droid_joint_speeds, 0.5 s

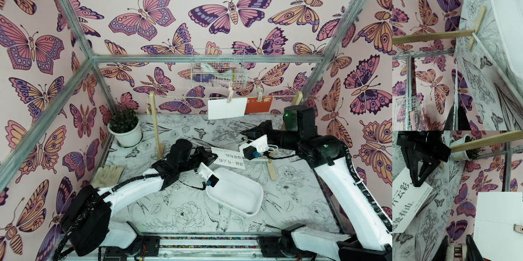R joints 20 70 84 -49 -29 -95, 285 -113 366, 51 70 -50, 46 26 85, 18. L joints -41 80 49 9 20 99, 288 -19 222, 44 -83 -35, -16 31 -94, 1. Camera -117 57 865, 65 0 -76, 1 -100 0

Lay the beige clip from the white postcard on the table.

[-0.10, -0.09, -0.17, -0.04, 0.03, -0.13, 0.84, -0.25, 0.12, 0.17, -0.31, -0.03, 0.29, 1.00]
